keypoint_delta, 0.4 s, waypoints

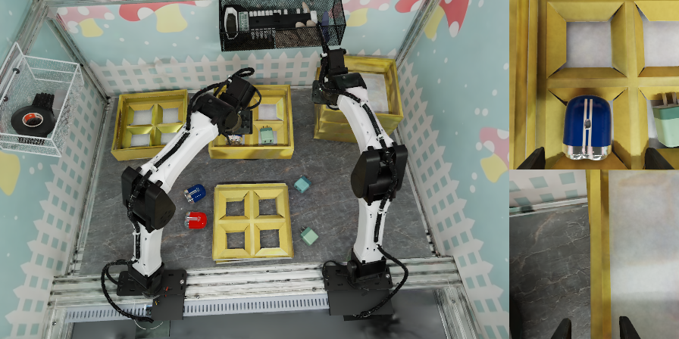R 227 786 675, 6 81 58, 99 1 -11, 29. L -63 764 544, 3 86 51, 100 -2 -2, 66. Camera 979, 0 89 45, 100 0 0

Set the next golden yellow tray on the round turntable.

R501540516506505493498503494 L489473480505512470518502504
